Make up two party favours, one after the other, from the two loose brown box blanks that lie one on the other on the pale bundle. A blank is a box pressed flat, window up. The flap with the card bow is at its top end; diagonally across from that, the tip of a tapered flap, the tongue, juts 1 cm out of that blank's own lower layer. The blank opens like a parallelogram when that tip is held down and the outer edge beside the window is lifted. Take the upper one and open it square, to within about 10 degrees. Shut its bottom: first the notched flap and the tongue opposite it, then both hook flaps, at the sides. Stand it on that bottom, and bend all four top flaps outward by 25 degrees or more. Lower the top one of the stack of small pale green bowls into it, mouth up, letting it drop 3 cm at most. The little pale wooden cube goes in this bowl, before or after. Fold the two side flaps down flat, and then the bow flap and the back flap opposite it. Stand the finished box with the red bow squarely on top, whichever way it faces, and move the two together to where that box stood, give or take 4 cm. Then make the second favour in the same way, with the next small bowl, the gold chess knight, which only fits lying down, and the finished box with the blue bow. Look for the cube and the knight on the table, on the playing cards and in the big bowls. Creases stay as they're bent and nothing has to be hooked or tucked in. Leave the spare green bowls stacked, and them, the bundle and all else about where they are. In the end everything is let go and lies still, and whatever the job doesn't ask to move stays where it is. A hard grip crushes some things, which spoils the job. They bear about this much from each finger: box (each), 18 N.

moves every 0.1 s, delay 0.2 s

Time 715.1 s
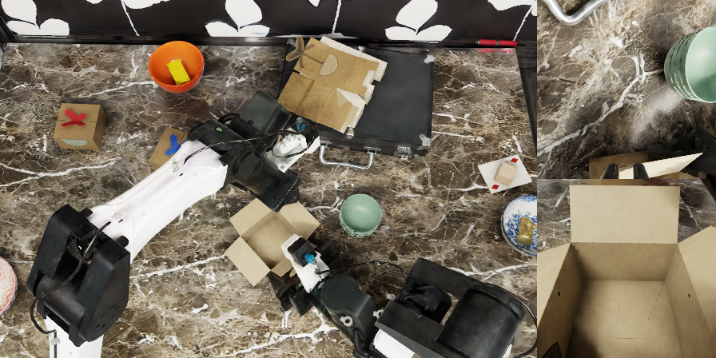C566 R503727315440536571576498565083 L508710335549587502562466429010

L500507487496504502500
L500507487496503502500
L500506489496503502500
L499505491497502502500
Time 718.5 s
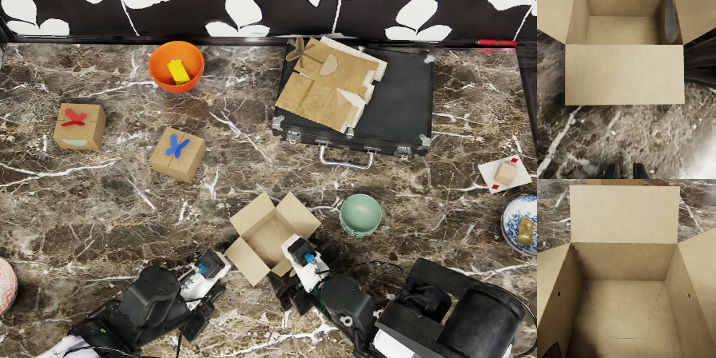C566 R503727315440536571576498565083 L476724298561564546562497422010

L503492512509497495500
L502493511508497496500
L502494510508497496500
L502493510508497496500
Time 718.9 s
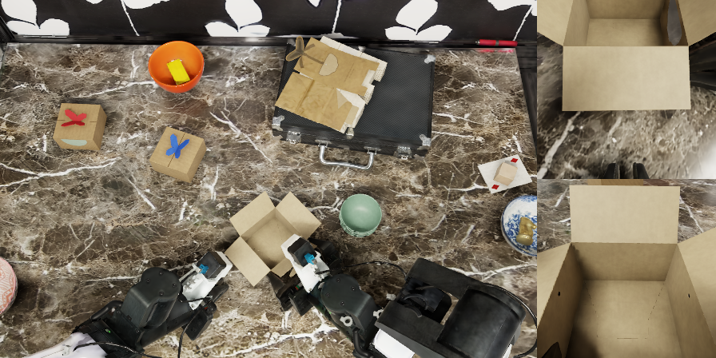C566 R503727315440536571576498565083 L477726299562562547562497422010

L506492514507497496500
L510490518507497496500
L514488521507497496500
L516485524507497496500
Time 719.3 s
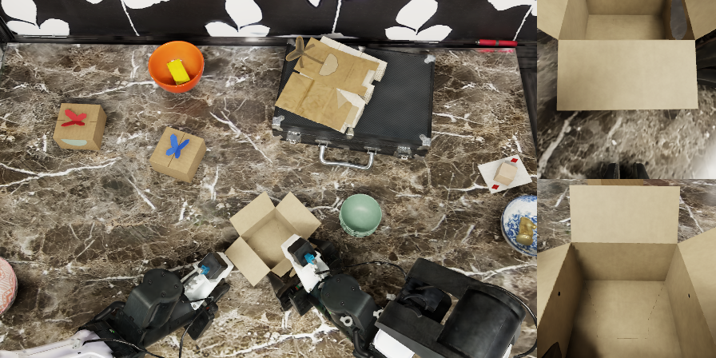C566 R503727315440536571576498565083 L477728300563562548562498422010

L511486519507497497500
L507486515506496497500
L503482511506496497500
L503478511506496496500
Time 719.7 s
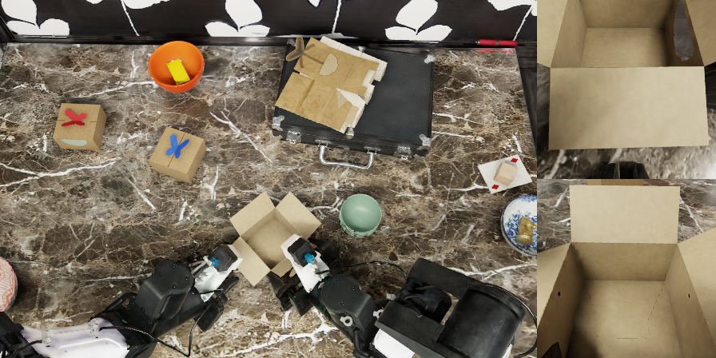C566 R503727315440536571576498565083 L481728303563561548562498421010

L503471512506496496500
L503466511505497497500
L502464510505497497500
L500467508503497498500
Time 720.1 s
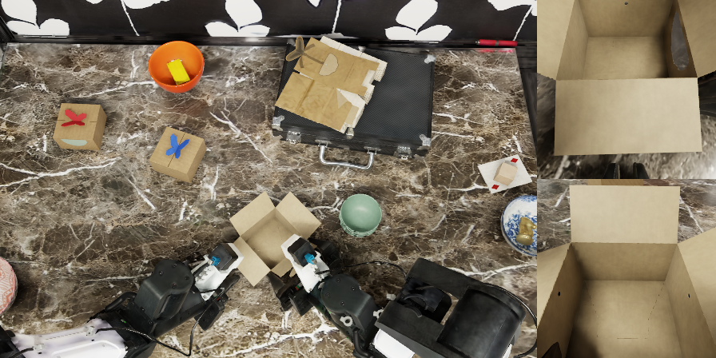C566 R503727315440536571576498565083 L481725304563560549562499421010

L499470506502496499500
L499469507502496499500
L499470506502497499500
L498471505502497499500
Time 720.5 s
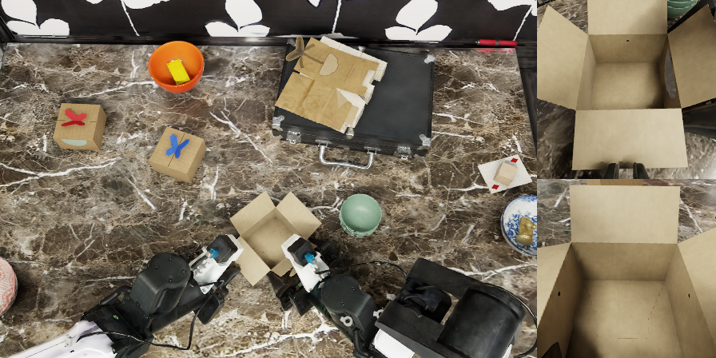C566 R503727315440536571576498565083 L482717305564558550562500421010

L490469495500497501500
L481466486499496502500
L474464478499496503510
L471467474497496504510
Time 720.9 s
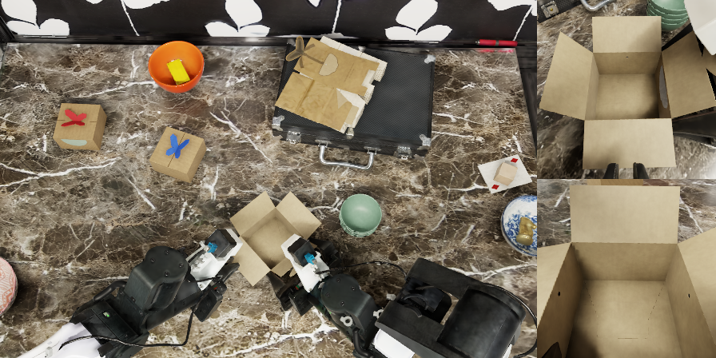C566 R503727315440536571576498565083 L481709304564559550562500421010

L468473470494496507516
L465475468493496508511
L473485477494496506506
L481495487496496505500
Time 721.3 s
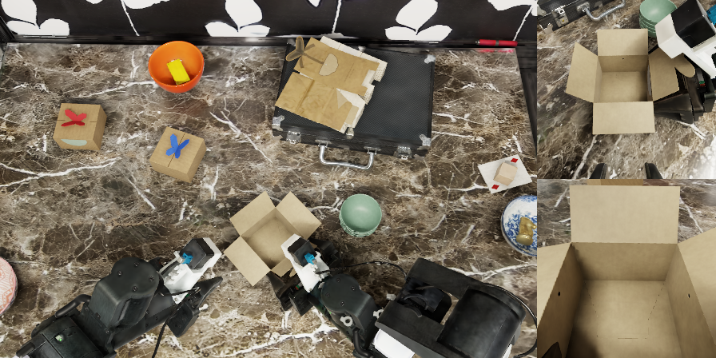C566 R503727315440536571576498565083 L475697296563560549561500421027

L489503496497496504500
L493501500499496502500
L497494504502496499500
L498491505503496498500
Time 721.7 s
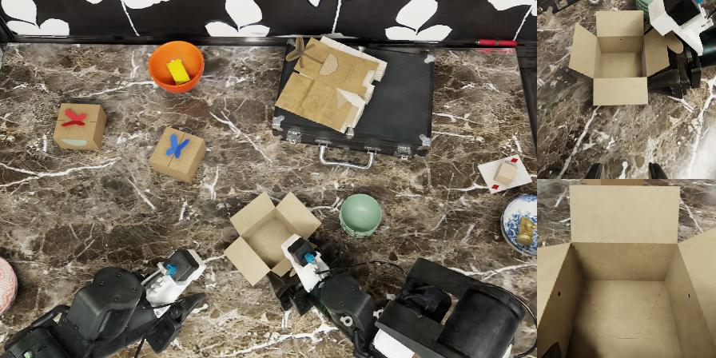C566 R503727315440536571576498565083 L469695291560565546561500421029

L499490505503497498500
L500491505503498498500
L501492503502499498500
L501495502
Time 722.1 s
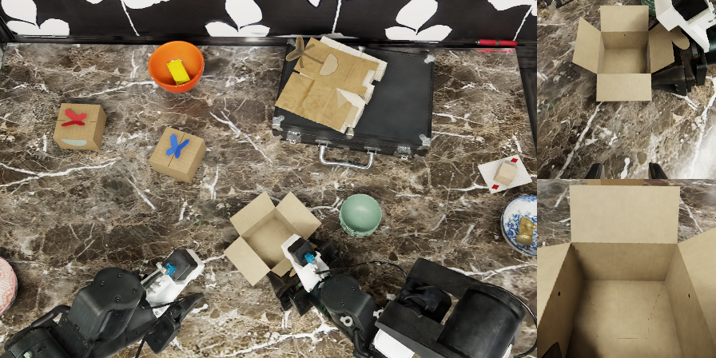C566 R503727315440536571576498565083 L469695291558566548563500422029

L501497502
L501498502
L501498501
L501498501
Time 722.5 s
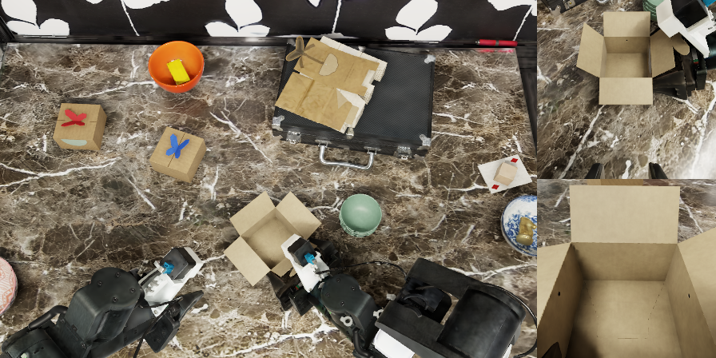C566 R503727315440536571576498565083 L469693292559565549564500423029

hold
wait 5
R500500500500500500504
hold
hold
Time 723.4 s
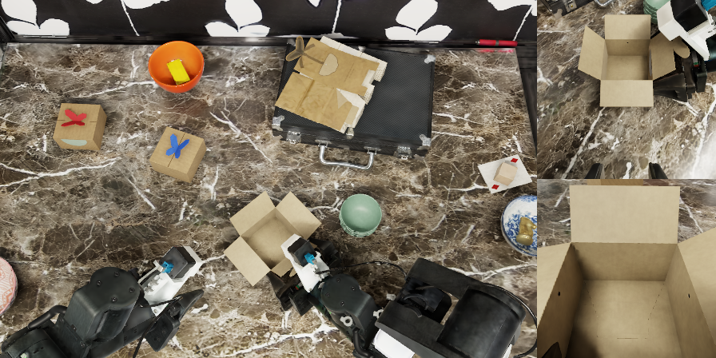C566 R503727315440536571576498565083 L469693292559564549564500423029

hold
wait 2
R500500500500500500507
R500500500500500500507
hold
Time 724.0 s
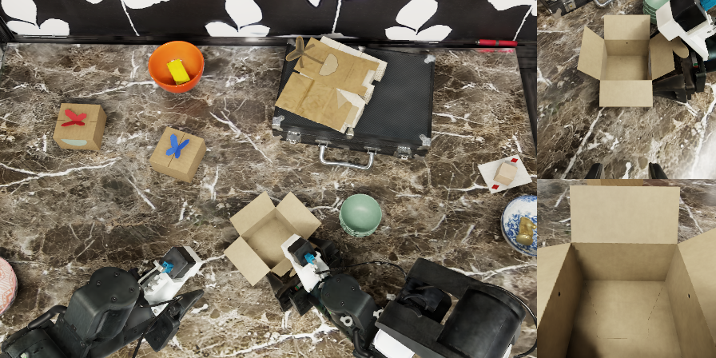C566 R503727315440536571576498565088 L469693292559564549564500423029

hold
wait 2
R508499491
R516497482499500499500
R521490475497501498500
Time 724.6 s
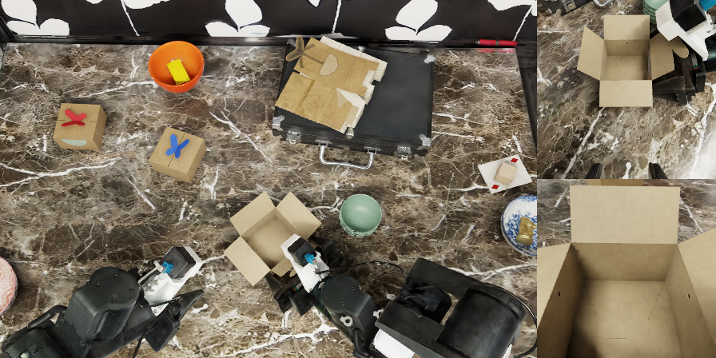C566 R503727314440536571576498565092 L469693292559564549564500423029

R521481476496501497500
R519480483495503496500
R520491486492504493500
R521505488489504488500
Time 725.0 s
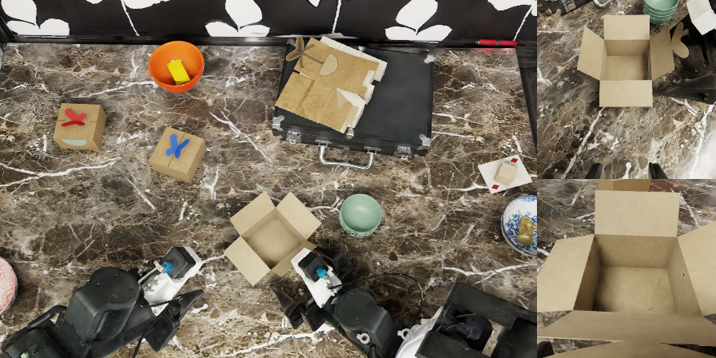C566 R507721307437536569574498568092 L469693292559564549563500423029

R522512489487504485500
R520509492486504485500
R516503494486504486500
R514499497486504485500
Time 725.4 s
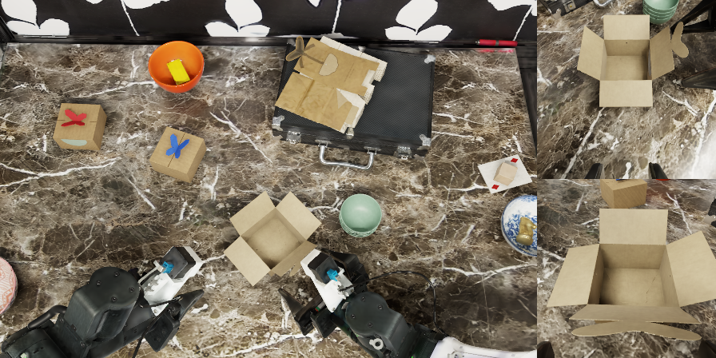C566 R511715303440542568574499567092 L469693292559564549563500423029

R516498497485504484500
R518498499482505483500
R521497500481505482500
R526499504478505481500
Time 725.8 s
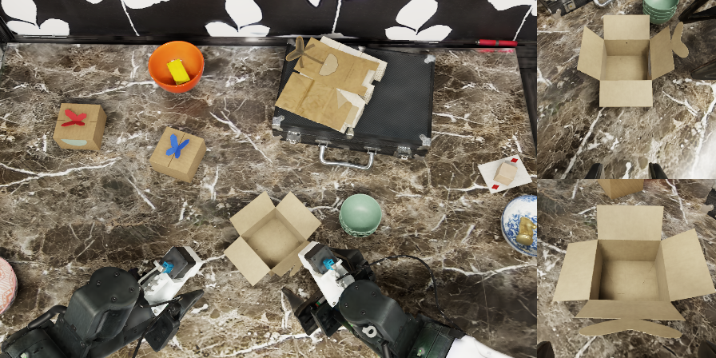C566 R512709303445554564575498566092 L469693292559564549563500423029

R531501506476505480500
R535505508475505480500
R536509507473504479500
R536510506473502479500
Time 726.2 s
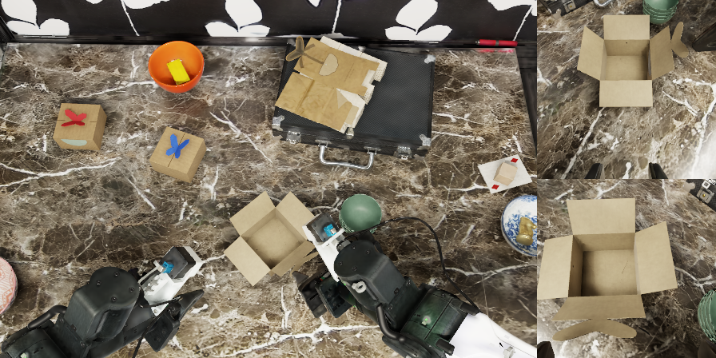C566 R518704307457571557579499561092 L469693292559564549563500423029

R535507506473502480500
R535504506474501482500
R535503505474501482500
R533502503475501483500
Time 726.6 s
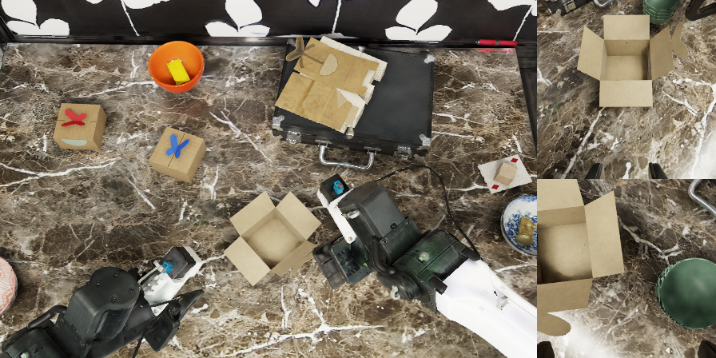C566 R528704314474588540583499555092 L469693292559564549563500423029

R530502500476501485500
R527502497479500487500
R520503492484500490500
R517502491486500491500
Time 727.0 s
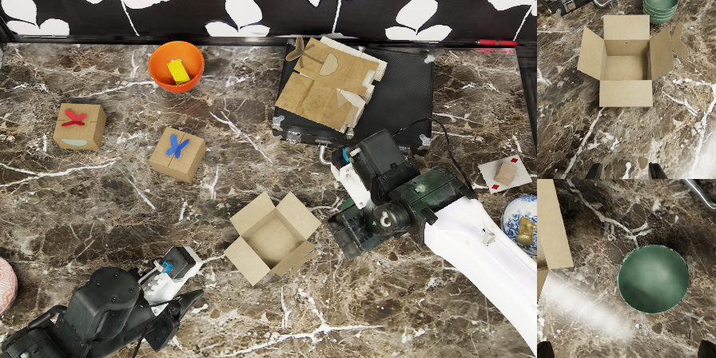C566 R536703320487597523585499552092 L469693292559564549563500423029

R515501493487500492500
R515500497488501493500
R515501498489501493500
R515501497489501493500
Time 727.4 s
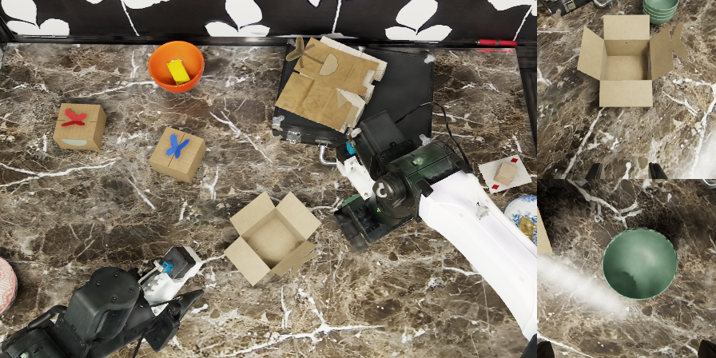C566 R539702321493599512585499552092 L469693292559564549563500423029

R514500497490501493500
R514500498490501493500
R513501496491501494500
R511502494493501495500
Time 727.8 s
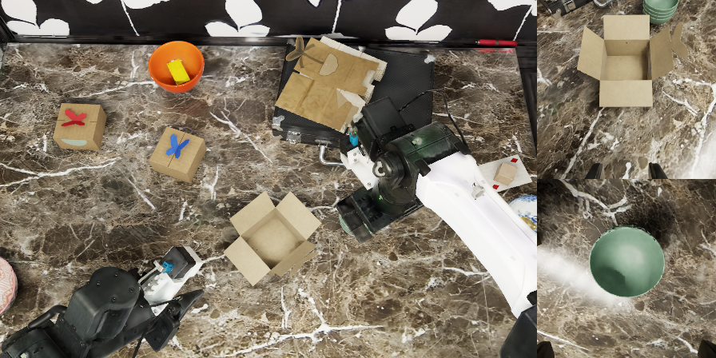C566 R541702322496600507586500552092 L469693292559564549563500423029

R509502493494501496500
R508502493495500496500
R508502494495500497500
R507502494495501497500
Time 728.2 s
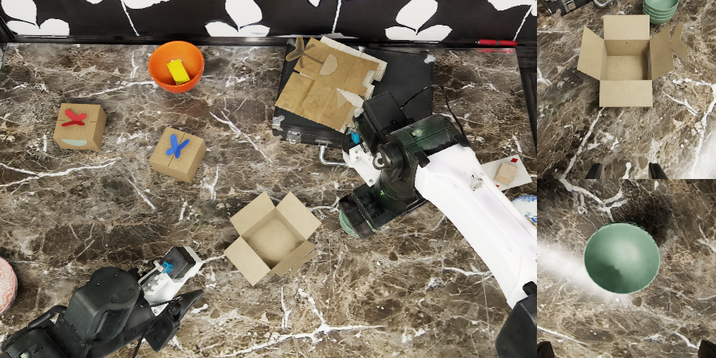C566 R542702323498600504586500551092 L469693292559564549563500423029

R506501496496501497500
R504501497498500498500
R503500499
hold
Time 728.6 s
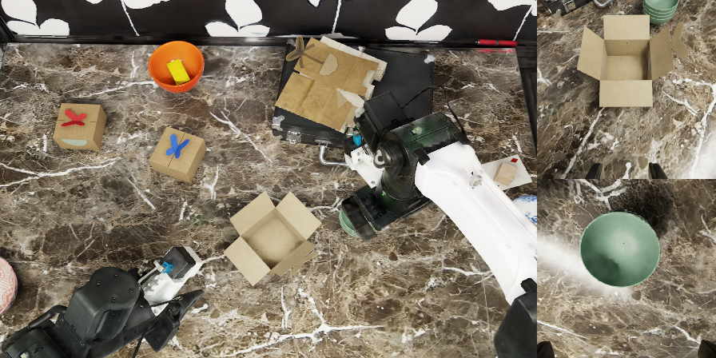C566 R544702321500600500586500551092 L469693292559564549563500423029

hold
hold
hold
hold
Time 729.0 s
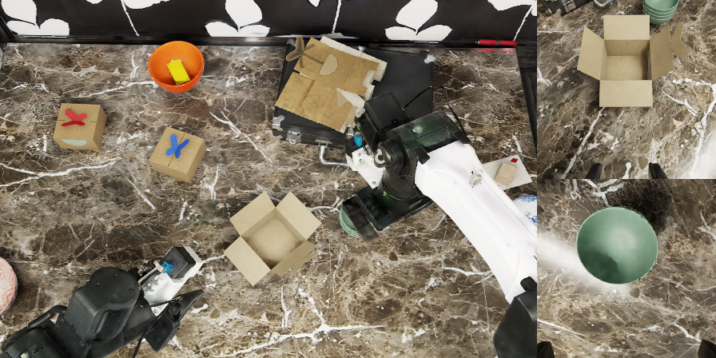C566 R544702321501600500586500551092 L469693292559564549563500423029

R497505501
R495509503
R495510502
R494513502
R494515502
R494516502
R493516501
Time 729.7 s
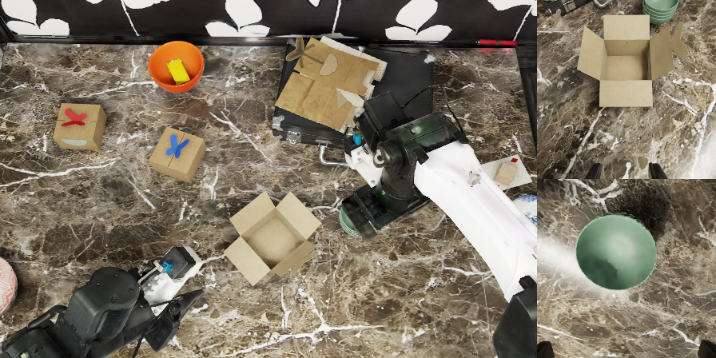C566 R544703322500600501586499551093 L469693292559564549563500423029

R492515500
R492515500
R493513500
R494511499
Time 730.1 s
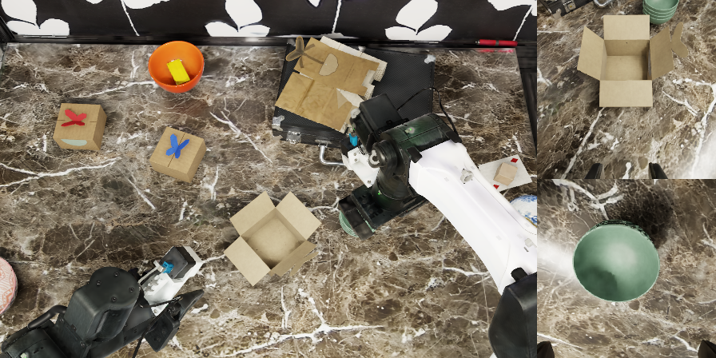C566 R543706323500600501586499552092 L469693292559564549563500423029

R495508498
R496508497
R496507497
R497507497
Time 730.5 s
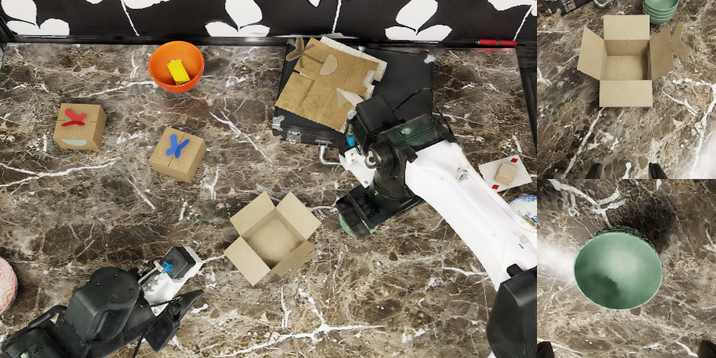C566 R542707324500600501586499552093 L469693292559564549563500423029

R497506498
R498504499
R499502499
hold
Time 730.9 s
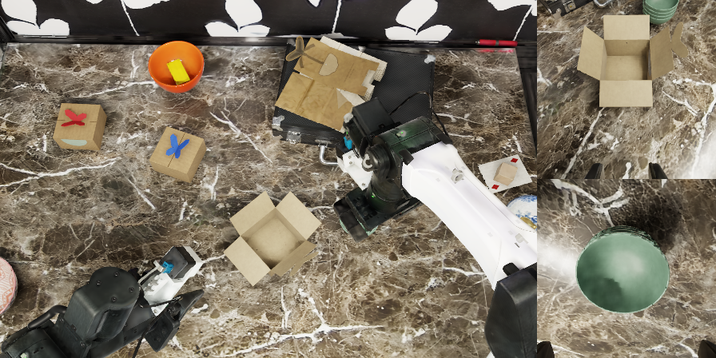C566 R542709323500600500586499551093 L469693292559564549563500423029

hold
hold
hold
R497503504
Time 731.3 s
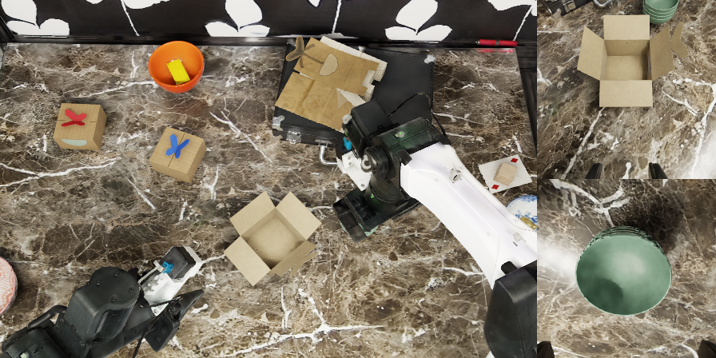C566 R541709323501600500586499551093 L469693292559564549563500423029

R494506509
R490510514
R487510518
R486506521
R488502518503501502500
R492502513
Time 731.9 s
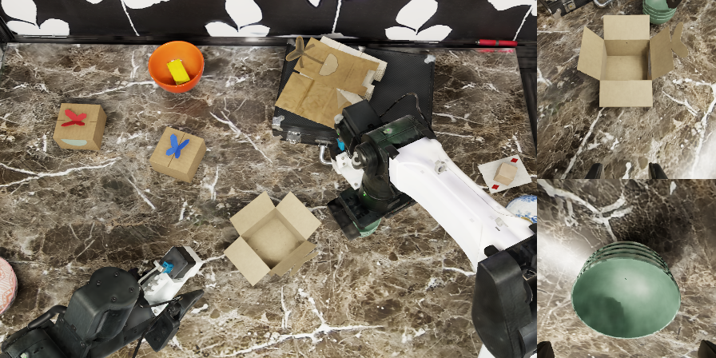C566 R540714325502600497586500551093 L469693292559564549563500423029

R495503508
R496505506
R497505505
R498508502500500500491
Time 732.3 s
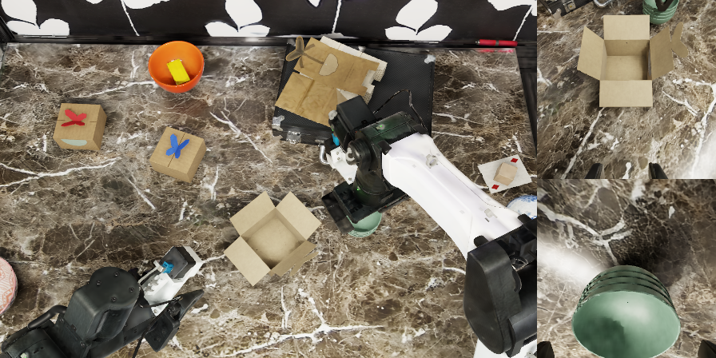C566 R538716328501600499586499550093 L469693292559564549563500423029

R499509501499500500491
R499511500499500500495
R499508500
R499505501
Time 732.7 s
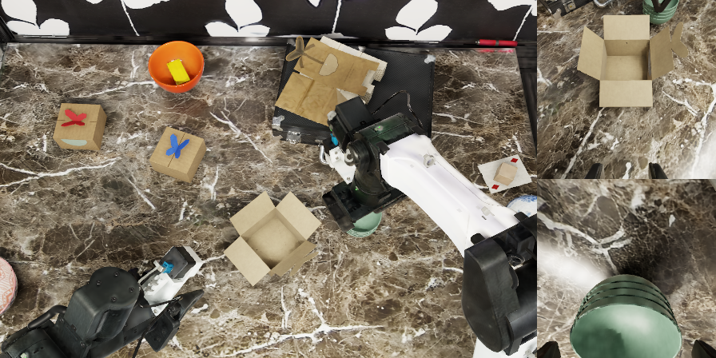C566 R537717329501600500586499550084 L469693292559564549563500423029

R499502501
hold
hold
hold
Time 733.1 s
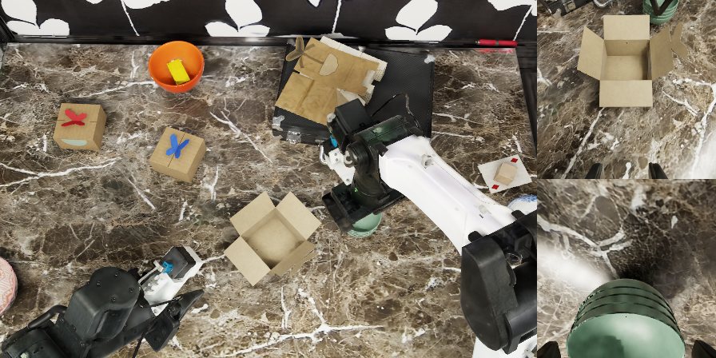C566 R537719329501600500586499550084 L469693292559564549563500423029

hold
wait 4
R500500500500500500495
R500500500500500500495
R500500500500500500492
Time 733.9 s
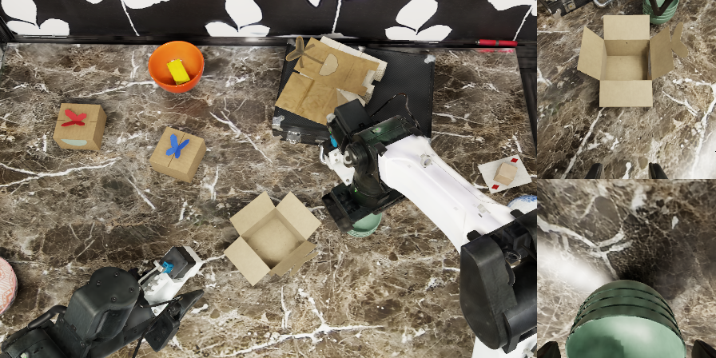C566 R537719329501600499586499550083 L469693292559564549563500423029

R500500500500500500492
R500500500500500500492
R500500500500500500492
R500500500500500500492
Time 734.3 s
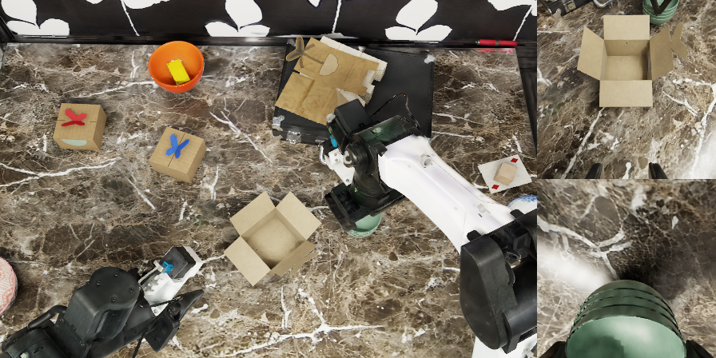C566 R537719329501600500586499550072 L469693292559564549563500423029

R500500500500500500495
hold
hold
R500500500500500500506
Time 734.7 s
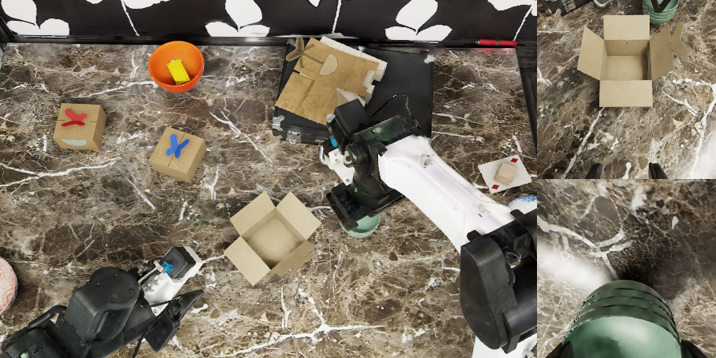C566 R537719329501600500586499550067 L469693292559564549563500423029

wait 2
R500497500
R500493500
R500487500
R500480500
R500481501
R499485502
R500489500
R500490501
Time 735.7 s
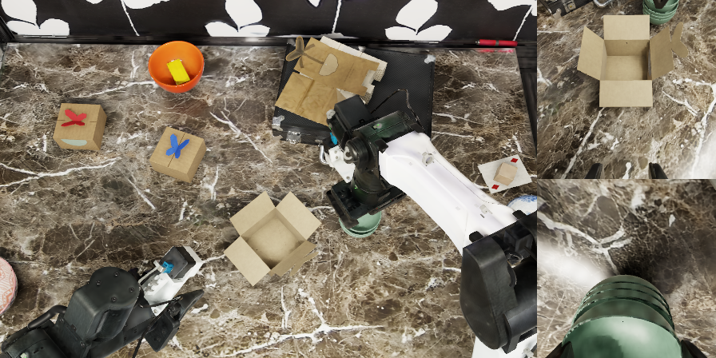C566 R537717329501600499586499550067 L469693292559564549563500423029

R499490502
R499490502
R499492502
R500494501
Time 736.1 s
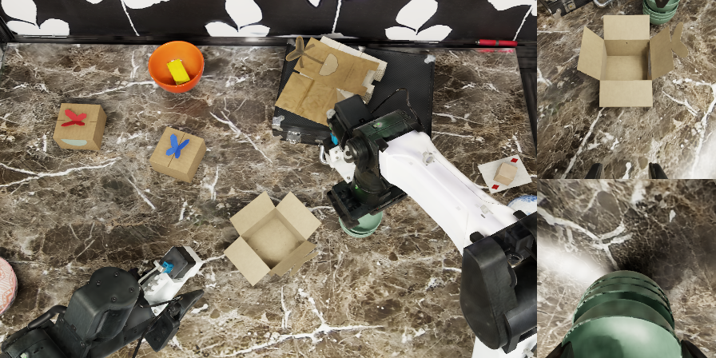C566 R538716329502600498586500550067 L469693292559564549563500423029

R500495501
R500495501
R500496501
R500497501
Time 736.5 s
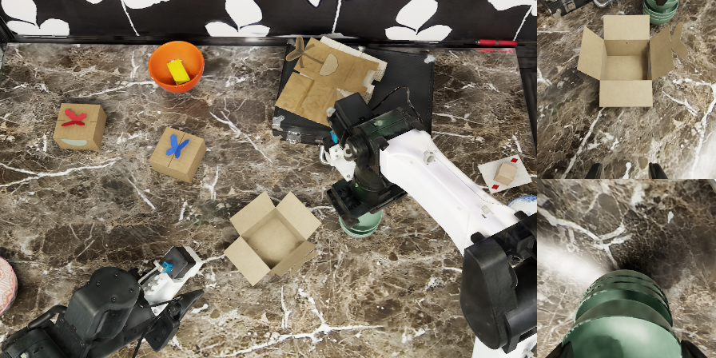C566 R537715329502600498586500550067 L469693292559564549563500423029

R500497500
hold
hold
hold
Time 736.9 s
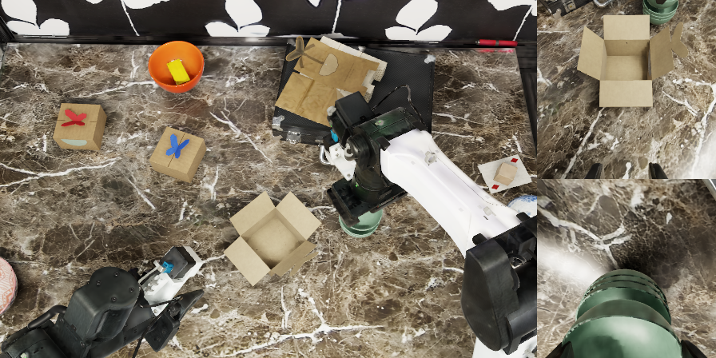C566 R537714329501600499586499550067 L469693292559564549563500423029

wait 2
R500492500
R500482500
R496466498500499500500
R492455495
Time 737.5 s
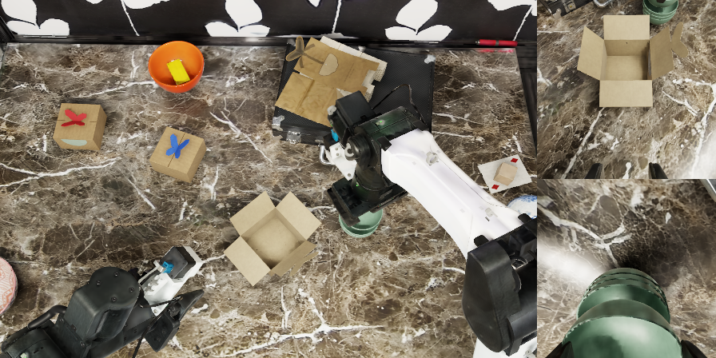C566 R537713329501600499586499550067 L469693292559564549563500423029

R482463485500496500500
R473476475499495499500
R476491474497495498500
R473498476497496498500
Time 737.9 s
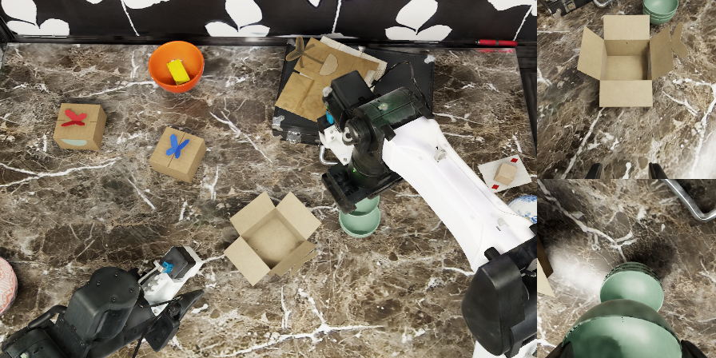C566 R533701330499600503585499553067 L469693292559564549563500423029

R471500479499497499500
R474502484
R470503482500497499500
R471503485500497500500
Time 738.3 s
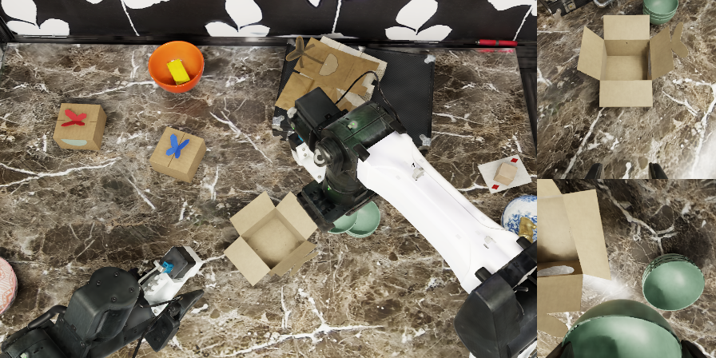C566 R523698322499600502581500559067 L469693292559564549563500423029

R472505486499497499500
R481508491
R485510493498500498500
R487511493498500497500
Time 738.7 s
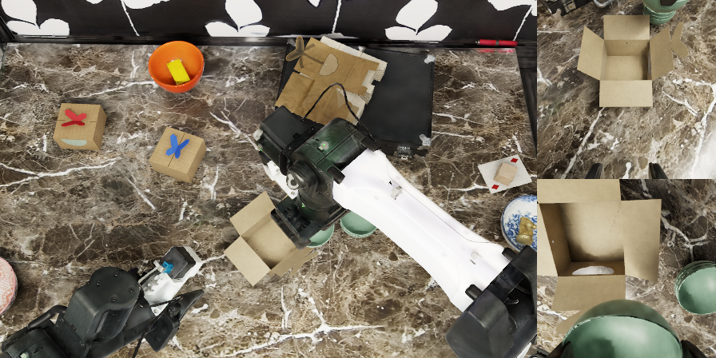C566 R513696317497600504577500564067 L469693292559564549563500423029

R485510493
R485510494499499498500
R488510496
R490510497
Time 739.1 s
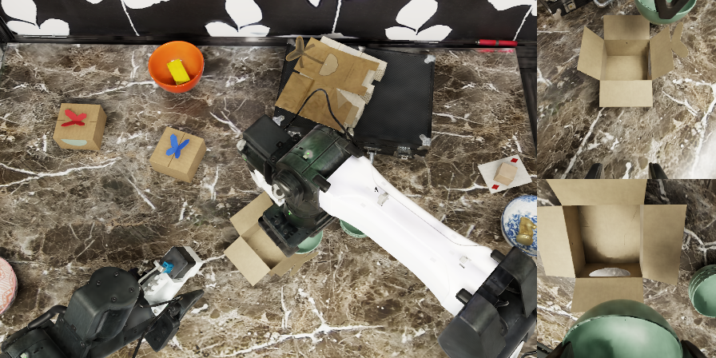C566 R509696314497600503576500565067 L469693292559564549563500423029

R490510498499500498500
R489511497499499497500
R490511497499499497500
R492511499499500497500
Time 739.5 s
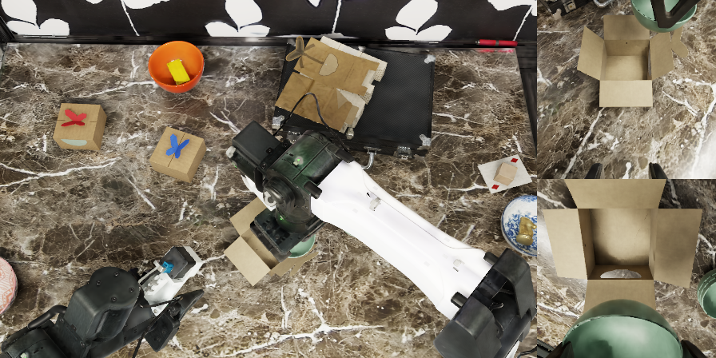C566 R506696312496600504575500566067 L469693292559564549563500423029

R496511500499500497500
R498510502499501497500
R498510502499501497500
R498510502499500497500
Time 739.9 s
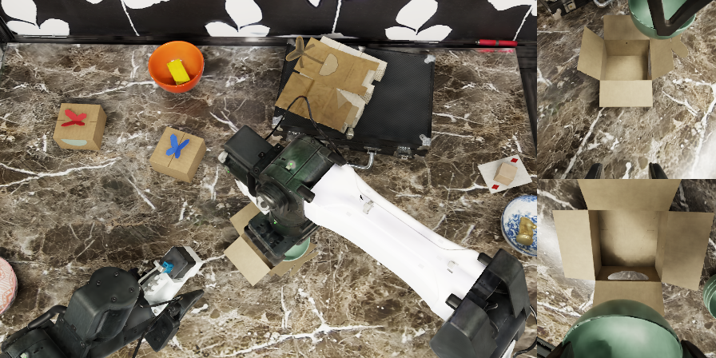C566 R505696311496600504575500566067 L469693292559564549563500423029

R498511502499500497500
R498510501
R499506501
R499502501
hold
